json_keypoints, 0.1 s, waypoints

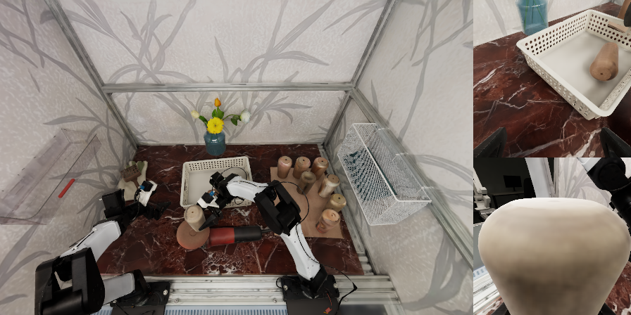R 209 103 152, -66 75 -6, 75 66 0, 59. L 328 274 127, 68 -55 -48, -62 -78 1, 94. Camera -91 -45 878, 64 -1 -76, -4 -100 -1
{"right": {"points": [287.5, 12.8, 159.5, 178.9, 76.9, 151.7, 238.6, 129.0, 151.8]}, "left": {"points": [246.1, 340.1, 184.2, 292.6, 229.1, 127.8, 363.9, 318.6, 126.4]}}

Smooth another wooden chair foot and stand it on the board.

{"right": {"points": [287.0, 12.7, 182.8, 193.9, 90.2, 172.2, 223.6, 115.8, 171.2]}, "left": {"points": [246.9, 340.2, 185.9, 293.2, 229.3, 128.8, 364.4, 319.4, 127.0]}}
